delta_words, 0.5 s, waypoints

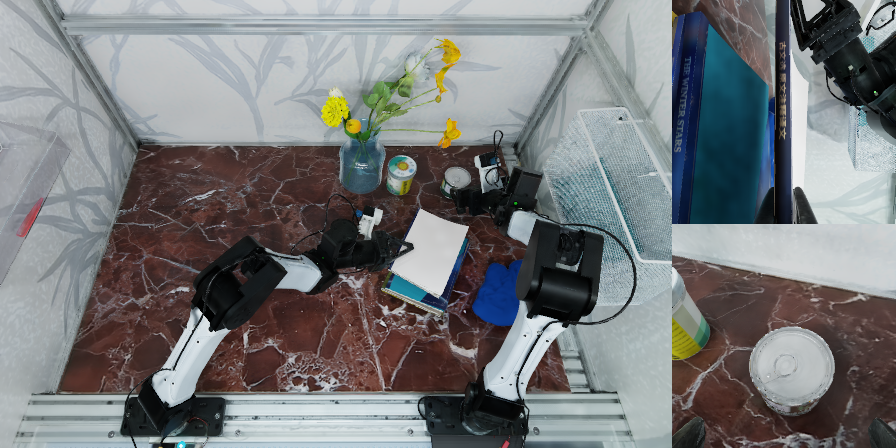R 349 834 621, -27 54 80, 95 2 31, 91. L 169 831 442, 96 17 21, 19 -98 -8, 9. Camera 921, 0 85 52, 100 0 0

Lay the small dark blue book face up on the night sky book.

R away 1 tipaway 0 open 1 L right 2 down 34 near 1 tipnear 3 ccw 1 tipleft 5 open 13
